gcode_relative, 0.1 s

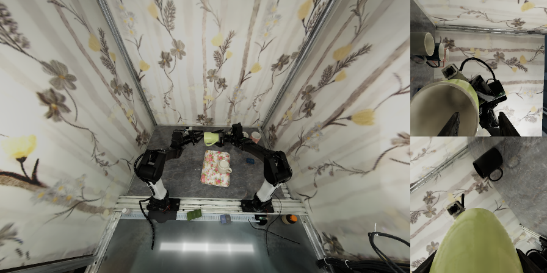R 398 -16 228, 26 92 -29, -61 -7 -79, 78. L 405 70 258, 43 -90 9, 3 11 99, 38. Camera -148 49 877, 65 0 -76, 1 -100 2

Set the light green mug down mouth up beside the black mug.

T1 G91 G1 X0.0 Y0.0 Z0.0 A0.0 B0.0 C0.0 S36.9
T2 G91 G1 X-2.0 Y-6.0 Z1.0 A0.1 B-0.2 C-0.5 S35.3
